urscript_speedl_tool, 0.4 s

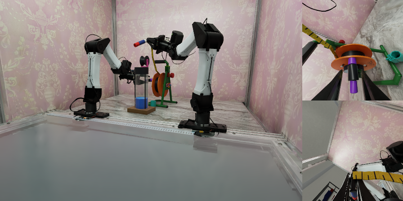R -15 -160 1118, -84 -35 43, -13 88 46, 15. L -26 86 1249, 98 18 -13, -21 88 -42, 43. Camera 273, 0 19 98, 100 0 0

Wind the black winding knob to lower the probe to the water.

speedl(in_tool([0.000, 0.000, 0.000, 0.00, 0.00, 0.00]), a=5) # right
rq_move(255) # right
speedl(in_tool([0.001, 0.000, 0.000, 0.00, 0.00, 0.00]), a=5) # left
rq_move(140) # left
